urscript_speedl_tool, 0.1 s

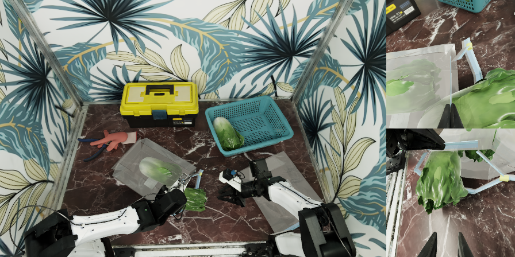R 113 908 301, -85 52 -1, 18 32 93, 24. L -51 892 319, 29 64 71, 82 22 -53, 1. Camera 996, 0 83 56, 100 -1 0

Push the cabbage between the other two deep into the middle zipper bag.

speedl(in_tool([0.000, 0.000, 0.000, -0.01, -0.03, 0.01]), a=5) # right
rq_move(190) # right
speedl(in_tool([0.002, -0.002, -0.002, 0.01, -0.01, -0.03]), a=5) # left
rq_move(255) # left
